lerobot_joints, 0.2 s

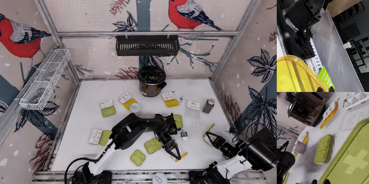R joints -60 93 25 -46 -80 -57, 213 -344 84, 82 55 -15, 20 -53 -82, 7. L joints -58 136 94 -51 82 34, 87 -147 81, -84 -52 -17, -40 36 84, 5. Camera -133 59 872, 65 0 -76, 0 -100 -1
{"right_j1.pos": -60.5, "right_j2.pos": 92.7, "right_j3.pos": 24.5, "right_j4.pos": -45.6, "right_j5.pos": -80.2, "right_j6.pos": -56.8, "right_grip.pos": 7, "left_j1.pos": -57.7, "left_j2.pos": 136.2, "left_j3.pos": 93.8, "left_j4.pos": -50.6, "left_j5.pos": 82.0, "left_j6.pos": 34.0, "left_grip.pos": 6}

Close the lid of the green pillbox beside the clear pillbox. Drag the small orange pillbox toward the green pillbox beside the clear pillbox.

{"right_j1.pos": -60.5, "right_j2.pos": 92.7, "right_j3.pos": 24.5, "right_j4.pos": -45.6, "right_j5.pos": -80.2, "right_j6.pos": -56.9, "right_grip.pos": 2, "left_j1.pos": -57.7, "left_j2.pos": 136.2, "left_j3.pos": 93.4, "left_j4.pos": -48.8, "left_j5.pos": 82.6, "left_j6.pos": 33.5, "left_grip.pos": 3}
